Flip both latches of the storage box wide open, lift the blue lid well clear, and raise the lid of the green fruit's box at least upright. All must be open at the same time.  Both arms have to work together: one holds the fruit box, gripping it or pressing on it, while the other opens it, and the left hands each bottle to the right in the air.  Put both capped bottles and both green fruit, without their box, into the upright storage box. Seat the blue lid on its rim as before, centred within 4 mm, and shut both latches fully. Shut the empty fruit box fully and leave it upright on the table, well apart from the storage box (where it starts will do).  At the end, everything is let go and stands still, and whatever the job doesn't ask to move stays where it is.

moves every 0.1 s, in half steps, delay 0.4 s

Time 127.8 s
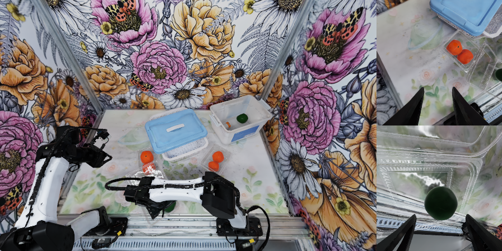C550 R479698301519598511580478555088 L408664345526585545586500449051

R487526495
R492520497
R494522497
R496524498
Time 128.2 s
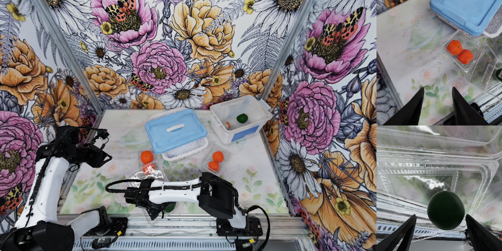C550 R478702301518598511581479555088 L408664345526585545586500449051

R498528498
R498524498
R498518498
R496514496498502502495
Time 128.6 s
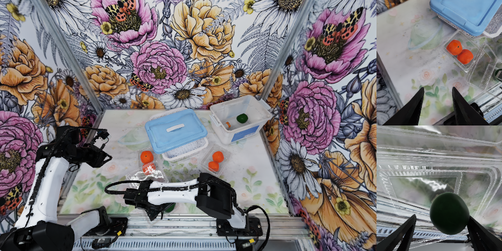C550 R476704301517598512581479555088 L408664345526585545586500449051

R498512496498502500495
R500512496498500500492
R500510498498500500492
R500508498498500500492
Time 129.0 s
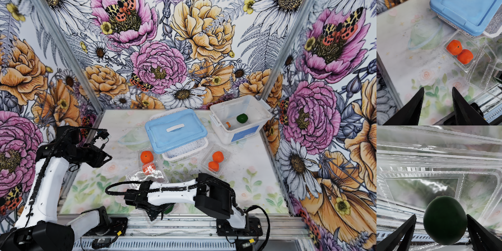C550 R476706301518598512581479555087 L408664345526585545586500449051

R500506498498500500492
R500504498498500500492
R500502496498500500492
R502502498498500500492
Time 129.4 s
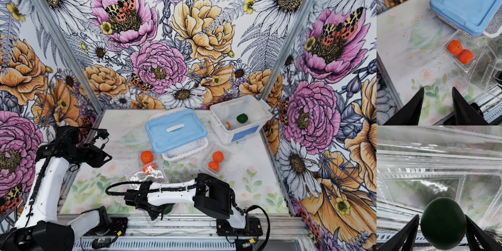C550 R476707301518598512581479555076 L408664345526585545586500449051

R502500498498500500492
R502500498498500500492
R500498500498500500492
R500498500500500500495
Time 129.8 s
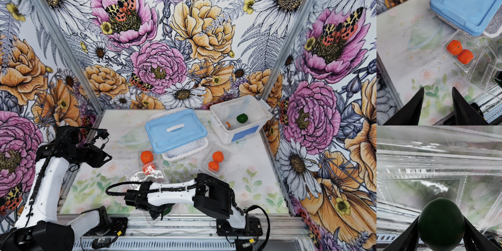C550 R476707301517598512581479555065 L408664345526585545586500449051

R500498500500500500495
R500498502500500500506
hold
hold
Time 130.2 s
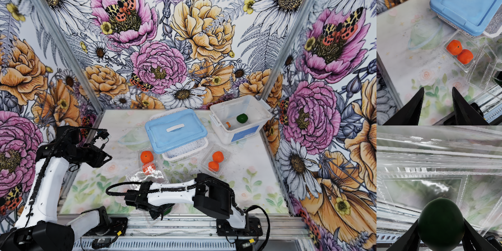C550 R476707300517598511581480555061 L408664345526585545586500449051

hold
R498486500
R496472498
R491438495
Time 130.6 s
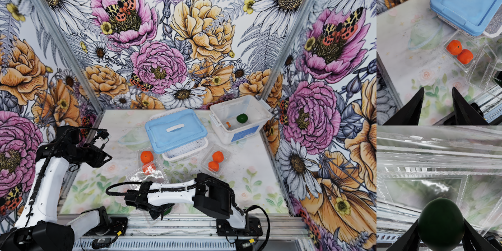C550 R476707300517598511581480555061 L408664345526585545586500449051

R485406491
R499380488
R521370486
R543374490
R552374497
R574392539499508508500
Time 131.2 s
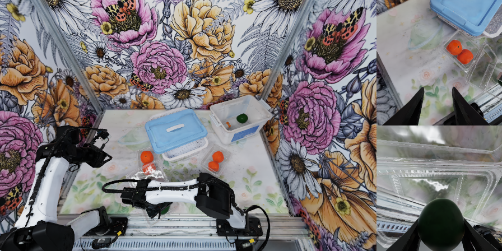C550 R473699300516598511581481555061 L408664345526585545586500449051

R601414580498512516500
R620430615498516520500
R617436629503514526500
R599442623505508530500
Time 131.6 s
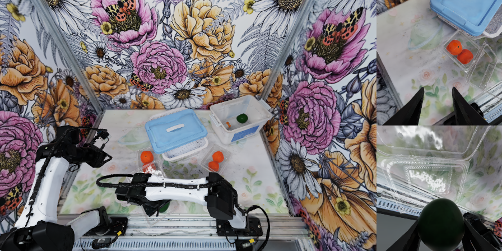C550 R477682299516598510581481555061 L408664345526585545586500449051

R593444621507504529500
R589442622511502529500
R589440622515500529500
R588436620521498526500
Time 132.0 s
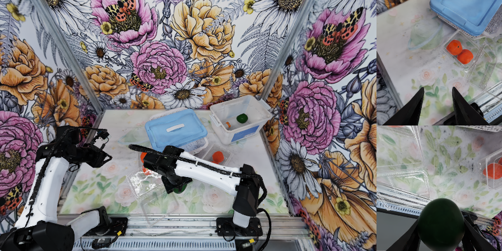C550 R495673317509599507589489543061 L408664345526585545586500449051

R585430622525498528500
R583424628531498527500
R586422632533498525500
R586430634534498519500
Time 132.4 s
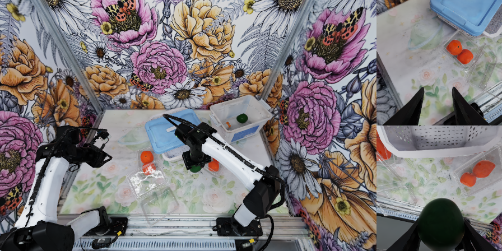C550 R513667338500600508594497533061 L408664345526585545586500449051

R586442638534498515500
R586452640535500511500
R589454644537500508500
R591454648541502506500
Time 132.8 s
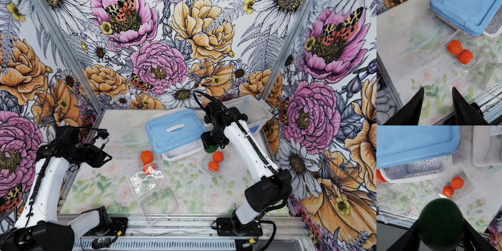C550 R531657357490597520597505525061 L408664345526585545586500449051

R595458649543504504500
R597466649546506499500
R600474651546508495500
R600484653547508489500
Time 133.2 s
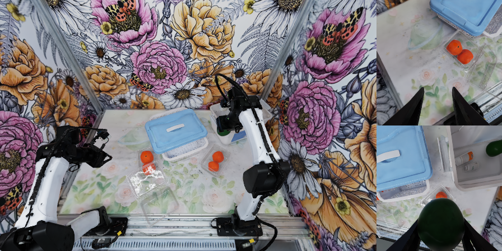C550 R548652378488594532598506520061 L408664345526585545586500449051

R602490659549510485500
R597500649545510483500
R595504641542512482500
R565530610529508485500
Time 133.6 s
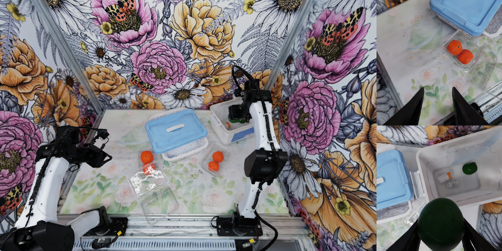C550 R565652398491588546599503513061 L408664345526585545586500449051

R538554581513504491500
R516574557501502494500
R507594546494500499500
R502604544488500499500
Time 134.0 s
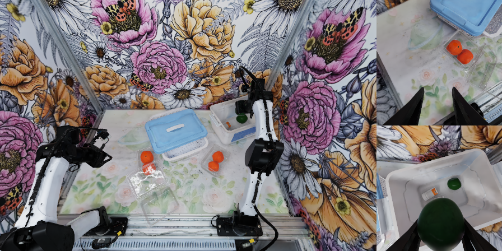C550 R580661419500582557600496506061 L408664345526585545586500449051

R498610544486500499500
R504604540488500499500
R505594528490500499500
R510570519
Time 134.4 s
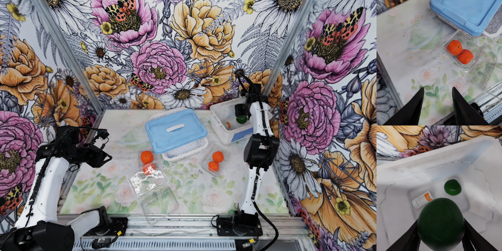C550 R582675423500586552600496506061 L408664345526585545586500449051

R516552519502500498500
R520538518
R518532522506500497500
R516524519
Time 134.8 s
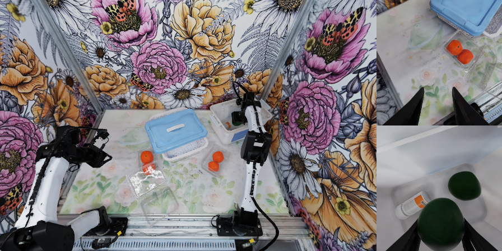C550 R582695426499592540600498506061 L408664345526585545586500449051

R516516515
R513510511
R513500513506500497500
R511496513506500497500
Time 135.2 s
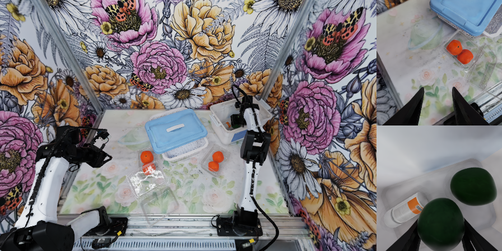C550 R582701426499592539600498507061 L408664345526585545586500449051

R509496513506500497500
R509496513506500497500
R509494513506500497500
R507494511506500497500
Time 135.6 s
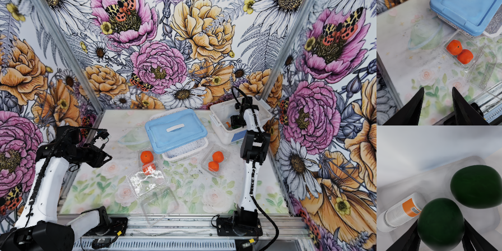C550 R583704426499592538600499507061 L408664345526585545586500449051

R503494510
R501494506
R498496504
R498496500
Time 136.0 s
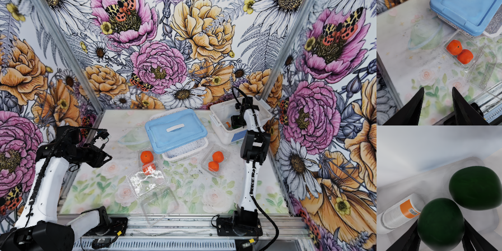C550 R583704427499592539600498507061 L408664345526585545586500449052

hold
hold
hold
hold
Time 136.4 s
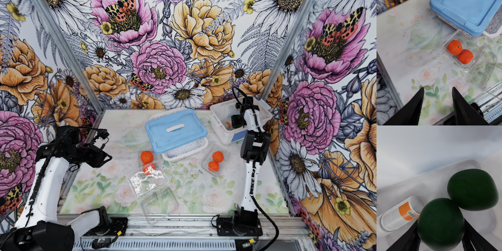C550 R584703428500591541600497506061 L408664345526585545586500449052

hold
R500498500500500502522
R500498500500500500522
R498498500500500502513
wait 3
R492472501502500500500
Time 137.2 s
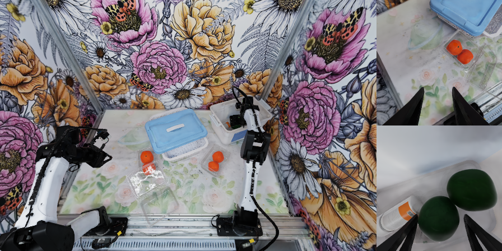C550 R584703428500591541600497506082 L408664345526585545586500449052

R486448501506500499500
R482406498512500499500
R477370492516500498500
R482330484526500497500
R490304481536500494500
